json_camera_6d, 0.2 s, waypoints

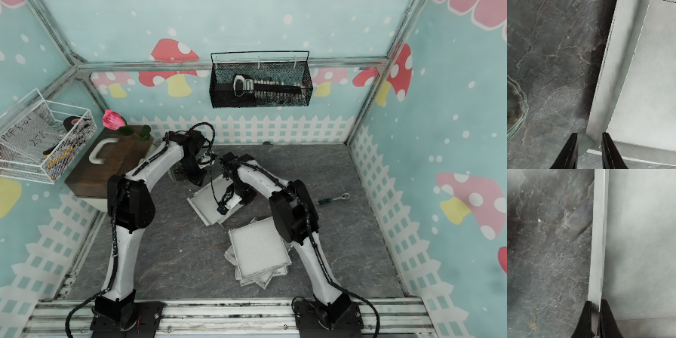R -45 134 867, -2 60 80, -73 -55 40, 7. L -234 57 883, 2 60 80, 81 47 -36, 20. Camera 796, 0 -62 -78
{"right": {"position": [-0.045, 0.134, 0.867], "rotation": [-0.679, 0.581, -0.449, -0.734, -0.550, 0.398], "gripper": 0.007}, "left": {"position": [-0.234, 0.057, 0.883], "rotation": [0.593, -0.653, 0.472, 0.805, 0.469, -0.363], "gripper": 0.020}}

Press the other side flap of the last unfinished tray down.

{"right": {"position": [-0.054, 0.145, 0.869], "rotation": [-0.613, 0.619, -0.491, -0.790, -0.473, 0.390], "gripper": 0.003}, "left": {"position": [-0.234, 0.058, 0.883], "rotation": [0.596, -0.647, 0.475, 0.803, 0.473, -0.363], "gripper": 0.020}}
